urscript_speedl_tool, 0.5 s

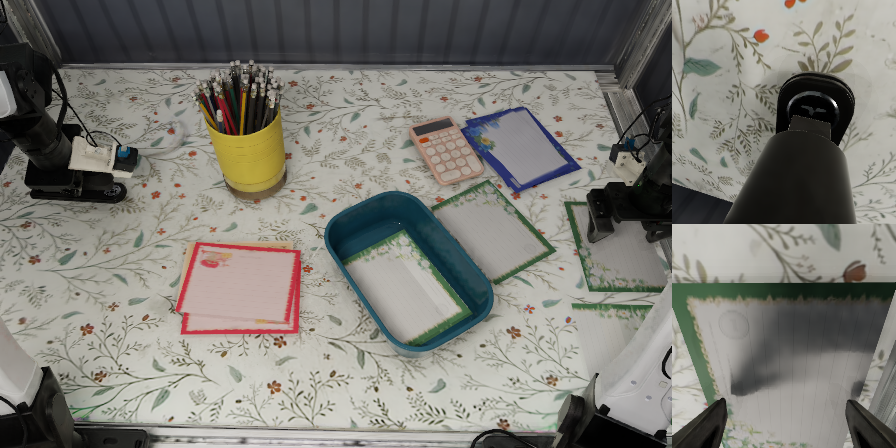R 428 679 452, 0 100 0, 100 0 -2, 85. L -429 648 546, -10 97 23, 3 24 -97, 30. Camera 704, -1 82 58, 100 2 0

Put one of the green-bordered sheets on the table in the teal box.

speedl(in_tool([-0.003, -0.001, 0.010, 0.01, -0.03, 0.02]), a=5) # right
rq_move(12) # right
speedl(in_tool([0.054, 0.102, -0.036, -0.01, 0.00, 0.03]), a=5) # left
rq_move(179) # left
